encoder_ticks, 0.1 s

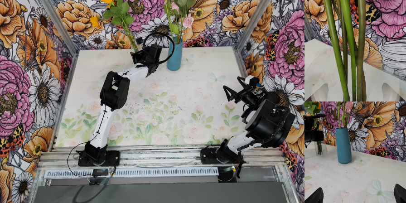R joints -41 88 20 66 -73 0, 318 -368 185, 85 53 0, 53 -85 -1, 95. L joints -30 140 110 0 -60 -27, 591 120 150, 82 53 -24, 54 -84 0, 73. Camera -160 22 888, 48 1 -88, -1 -100 -2
1583,3045,2278,2804,1221,2046,95,1701,3641,3302,2043,1360,1741,73

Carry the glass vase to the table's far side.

1583,3045,2278,2804,1221,2046,94,1713,3639,3292,2058,1289,1745,50
